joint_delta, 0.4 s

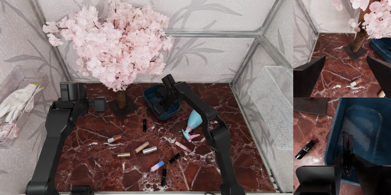R joints 26 135 123 -57 -7 -17, 479 -46 84, 26 26 -93, 70 -72 0, 17. L joints 0 69 75 -44 1 -1, 353 306 290, 78 0 -62, 1 -100 2, 86. Camera -113 56 874, 64 -1 -77, 0 -100 1

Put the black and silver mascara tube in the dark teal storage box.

R501513471543501503485
